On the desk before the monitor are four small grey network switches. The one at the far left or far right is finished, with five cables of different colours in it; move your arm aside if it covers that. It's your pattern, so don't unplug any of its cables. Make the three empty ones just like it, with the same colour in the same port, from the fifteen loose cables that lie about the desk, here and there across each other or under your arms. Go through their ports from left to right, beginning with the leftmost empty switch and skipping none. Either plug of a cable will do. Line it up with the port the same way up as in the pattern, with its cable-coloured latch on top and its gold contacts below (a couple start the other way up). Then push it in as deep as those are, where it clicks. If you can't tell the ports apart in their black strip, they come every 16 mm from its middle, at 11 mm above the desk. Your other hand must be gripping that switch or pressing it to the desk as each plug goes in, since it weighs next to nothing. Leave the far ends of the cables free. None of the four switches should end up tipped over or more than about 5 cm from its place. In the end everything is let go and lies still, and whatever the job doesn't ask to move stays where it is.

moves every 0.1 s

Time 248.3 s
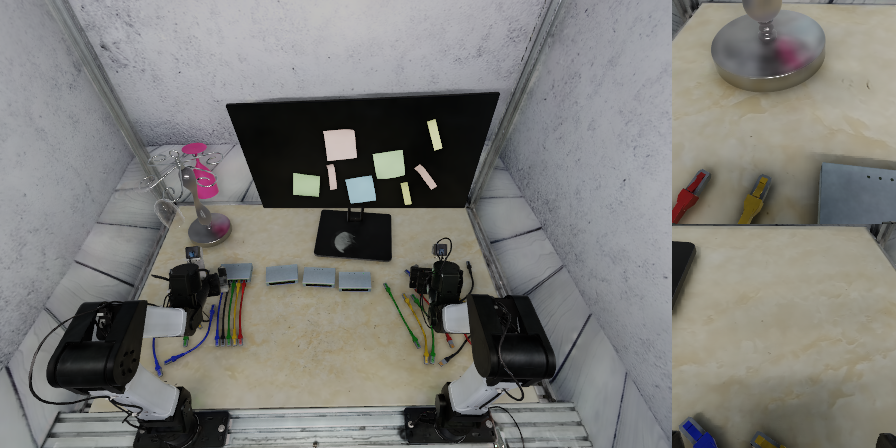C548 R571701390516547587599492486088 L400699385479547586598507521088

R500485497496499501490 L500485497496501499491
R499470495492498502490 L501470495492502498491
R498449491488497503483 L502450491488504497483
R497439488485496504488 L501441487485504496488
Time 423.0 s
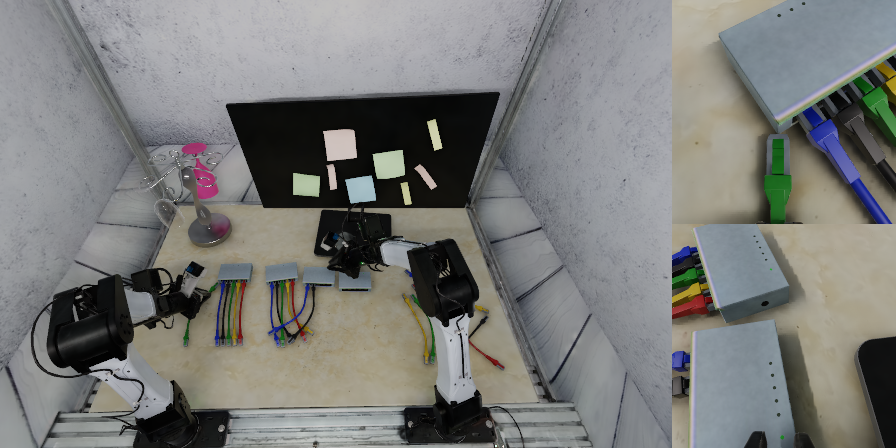C548 R491708395424562518523500597012 L399716377535568564587502450005

L500501499499500500495
L500500499499500500495
L500501499499500500495
L498497496
L496494493
L499477493
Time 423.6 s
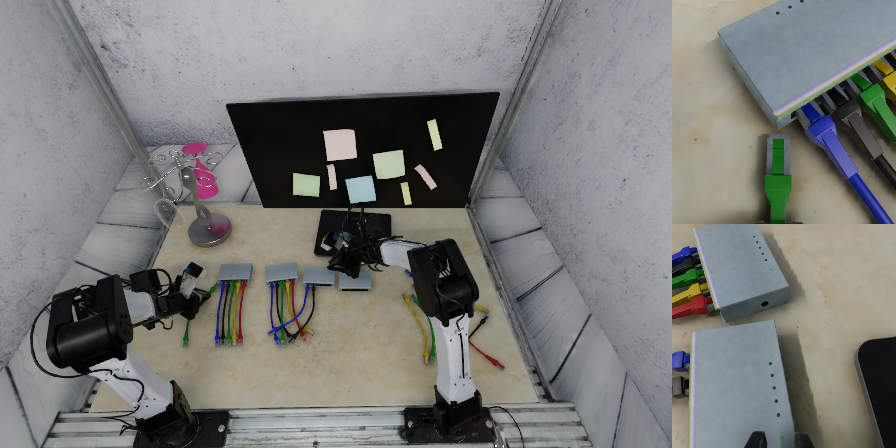C548 R491708395424562518523500597012 L399716376536568564587500450006

L503460494499498500495
L511438497501496501495
L515426499502494502495
L524425496500492501495
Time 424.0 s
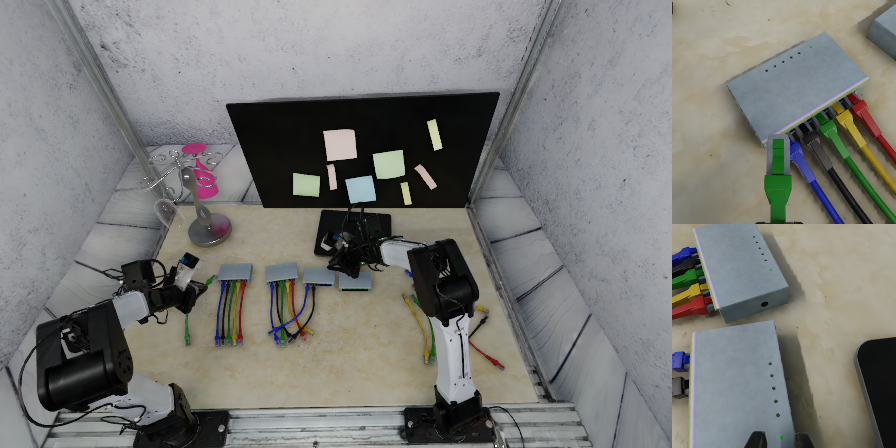C548 R491708395424562518523500597012 L402702374535567566587502451006

L529430491497489500495
L532443486495488499495
L532451484495487499495
L529463484495487499495
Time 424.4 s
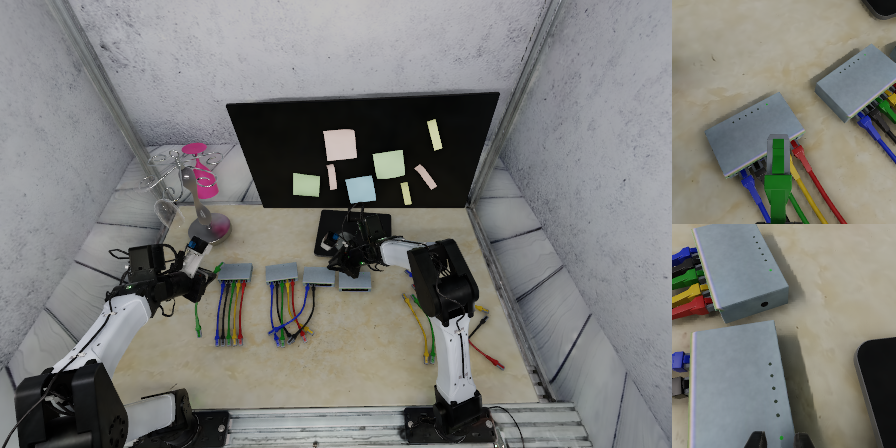C548 R491708395424562518523500597012 L416680370532567567589503455006

L526468485496486500495
L525472487498486501495
L526473488500486501495
L527474489502486501495
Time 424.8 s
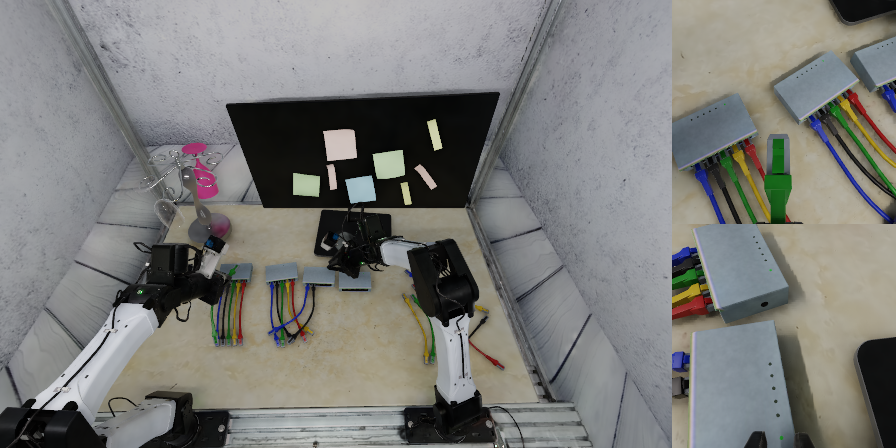C548 R491708395424562518523500597012 L427676365529571564591501458006

L527474490503486501495
L526476490504485500495
L526477491505484500495
L526479492506484499495
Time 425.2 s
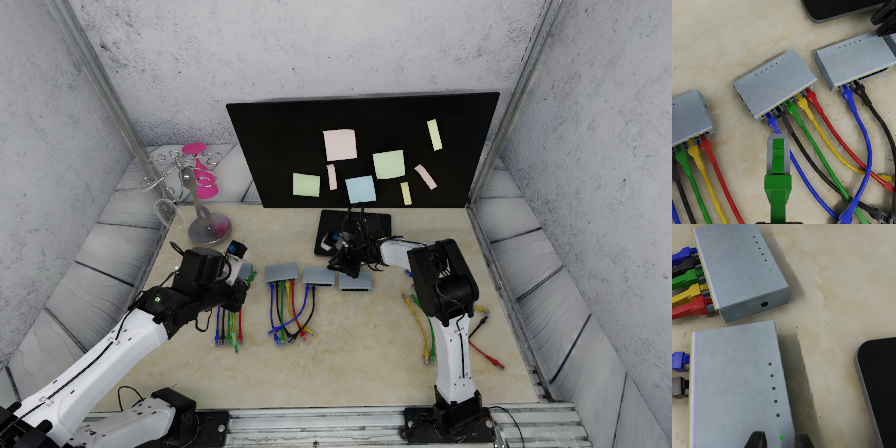C548 R491708395424562518523500597012 L442674358526573563592502461006

L527479493506483499495
L527480495507483499495
L528483496506483498495
L528485496507483498495
